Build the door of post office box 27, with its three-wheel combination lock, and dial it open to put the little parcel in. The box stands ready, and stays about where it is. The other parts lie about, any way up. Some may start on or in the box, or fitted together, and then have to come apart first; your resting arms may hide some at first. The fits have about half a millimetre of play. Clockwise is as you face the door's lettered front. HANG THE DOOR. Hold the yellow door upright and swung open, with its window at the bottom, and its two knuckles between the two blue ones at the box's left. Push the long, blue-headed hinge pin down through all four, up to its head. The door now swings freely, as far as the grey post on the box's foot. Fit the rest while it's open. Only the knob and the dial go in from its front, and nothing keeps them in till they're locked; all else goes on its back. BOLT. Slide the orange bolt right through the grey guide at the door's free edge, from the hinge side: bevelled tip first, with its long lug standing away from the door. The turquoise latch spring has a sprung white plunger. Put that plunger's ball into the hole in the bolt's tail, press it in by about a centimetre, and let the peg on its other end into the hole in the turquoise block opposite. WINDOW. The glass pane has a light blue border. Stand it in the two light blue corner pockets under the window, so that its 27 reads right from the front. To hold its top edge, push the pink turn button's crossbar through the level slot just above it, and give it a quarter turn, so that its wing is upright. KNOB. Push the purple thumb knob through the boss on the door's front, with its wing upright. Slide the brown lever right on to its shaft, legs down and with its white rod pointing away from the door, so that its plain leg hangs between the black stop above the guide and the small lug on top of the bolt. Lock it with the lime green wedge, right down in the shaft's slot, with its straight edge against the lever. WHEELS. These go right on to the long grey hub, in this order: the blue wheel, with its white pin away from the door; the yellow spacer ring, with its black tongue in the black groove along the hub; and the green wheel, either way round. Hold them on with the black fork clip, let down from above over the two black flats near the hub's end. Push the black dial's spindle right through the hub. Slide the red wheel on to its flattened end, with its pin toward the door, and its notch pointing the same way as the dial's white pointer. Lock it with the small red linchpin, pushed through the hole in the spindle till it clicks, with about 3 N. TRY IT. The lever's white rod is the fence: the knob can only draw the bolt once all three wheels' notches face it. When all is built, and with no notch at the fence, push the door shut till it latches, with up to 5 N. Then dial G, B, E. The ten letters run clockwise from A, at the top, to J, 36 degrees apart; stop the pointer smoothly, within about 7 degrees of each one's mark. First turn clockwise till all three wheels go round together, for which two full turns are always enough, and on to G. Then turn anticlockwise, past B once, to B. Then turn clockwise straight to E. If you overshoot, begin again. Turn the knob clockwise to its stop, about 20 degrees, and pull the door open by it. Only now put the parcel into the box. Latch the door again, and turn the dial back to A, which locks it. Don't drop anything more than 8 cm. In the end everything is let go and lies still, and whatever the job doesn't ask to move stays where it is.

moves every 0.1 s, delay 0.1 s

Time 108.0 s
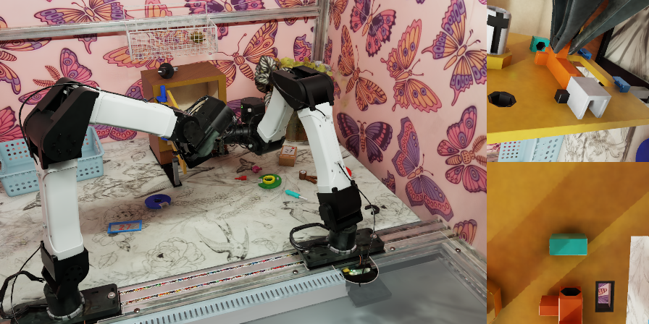C531 R461638522400500491500600499012 L462631494471546584544584469003

R501501490502497501490
R501501488501496501490
R501500487501496501490
R501500488501496500490
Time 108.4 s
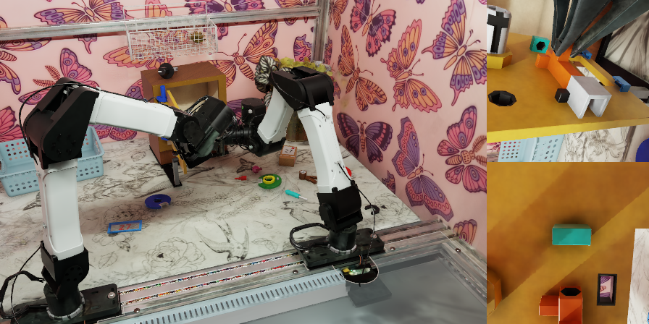C531 R462638520401499490499600501012 L462631494471546584544584469003

R502500488
R503501487
R503501486
R503501484499497499490
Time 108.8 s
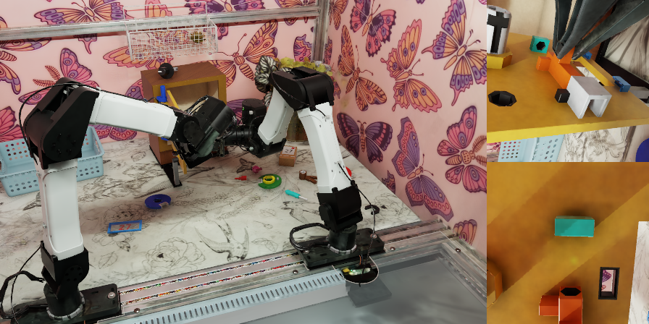C531 R462638519401499490499600502012 L462631494471546584544584469003

R503501483499497499490
R503501484499497499490
R503501484499497499490
R502501484499497499490
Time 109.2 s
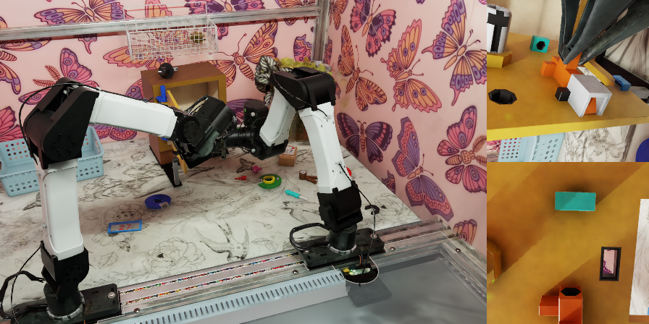C531 R463638516401499490499600502012 L462631494471546584544584469003

R502502485499497499490
R502502484499496499490
R502502484499496499490
R502502483498496499490
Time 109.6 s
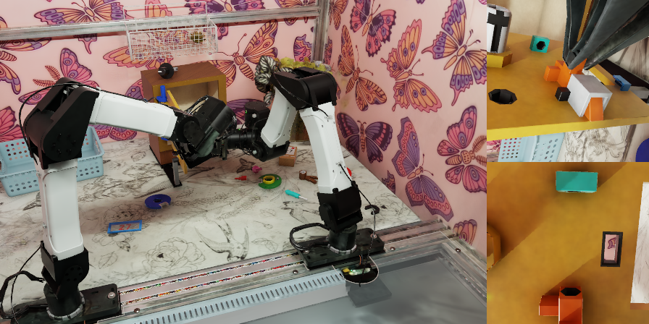C531 R464638515401499490498600502012 L462631494471546584544584469003

R501503482498494498490
R500503481498492498490
R500503481498492498490
R500503479498491498490
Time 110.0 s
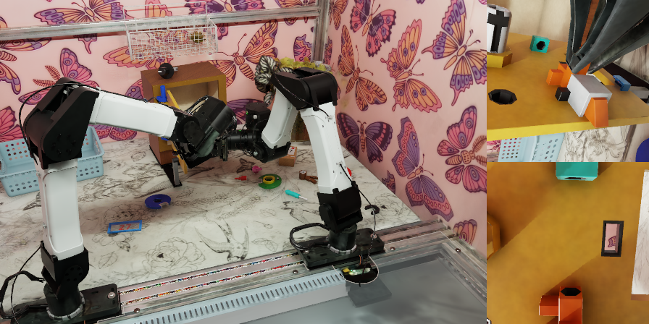C531 R464638513401499489498600502012 L462631494471546584544584469003

R500504477498490498490
R500503477498490498490
R500503478498490498490
R500503478498490498490
R500503478498490498490
R500503478498490498490
R500503478498490498490
R499503479498490498490
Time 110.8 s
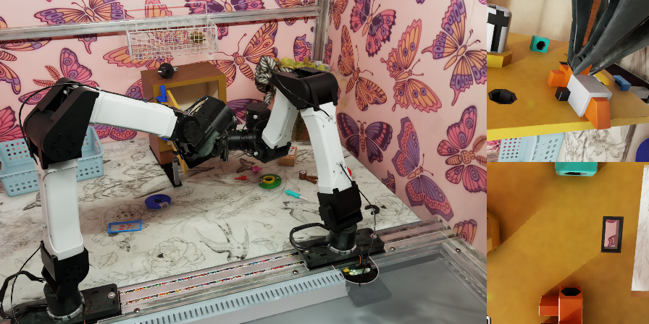C531 R465638513401499489499600502012 L462631494471546584544584469003

R500504480499490499490
R500504480499490499490
R500503480499490499490
R500504480499490499490
R500503486499493499490
R500502493499496499490
R500502492499496499520
R500502492499496499520
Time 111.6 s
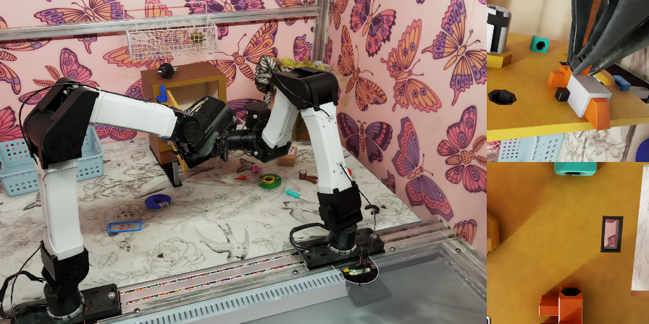C531 R465638513401499489499600501013 L462631494471546584544584469003

R500501493499496499517
R502499502
R503499508500503500500
R502498508500504500500
